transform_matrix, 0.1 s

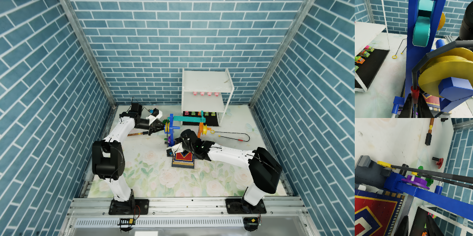R 320 49 129, 59 50 -63, 57 30 77, 25. L 354 118 225, 2 -96 -28, -99 -6 11, 8. Camera -122 58 892, 63 -1 -78, -1 -100 0
right matrix: -0.574 0.567 0.591 0.320 0.812 0.304 0.498 0.049 0.103 0.766 -0.635 0.129; gripper: 0.025
left matrix: 0.126 -0.992 0.023 0.354 -0.280 -0.058 -0.958 0.118 0.952 0.114 -0.285 0.225; gripper: 0.008

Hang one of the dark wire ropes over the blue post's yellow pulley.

right matrix: -0.521 0.562 0.642 0.329 0.845 0.231 0.482 0.037 0.123 0.794 -0.596 0.140
left matrix: 0.130 -0.991 0.025 0.353 -0.279 -0.061 -0.958 0.119 0.952 0.117 -0.284 0.225; gripper: 0.000
